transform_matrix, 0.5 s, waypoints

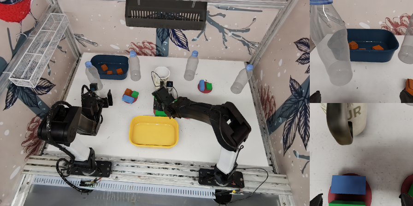R 352 -39 87, 66 5 -75, 3 -100 -4, 91. L 372 315 116, 97 9 -22, 9 -100 -2, 91. Camera -192 -7 946, 53 3 -85, 7 -100 1
right matrix: 0.755 0.026 0.655 0.352 -0.005 -0.999 0.045 -0.039 0.656 -0.037 -0.754 0.087; gripper: 0.091
left matrix: 0.216 0.086 0.973 0.372 -0.001 -0.996 0.088 0.315 0.976 -0.020 -0.215 0.116; gripper: 0.091

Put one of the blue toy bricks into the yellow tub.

right matrix: 0.765 -0.020 0.643 0.358 -0.013 -1.000 -0.015 -0.014 0.643 0.003 -0.766 0.071
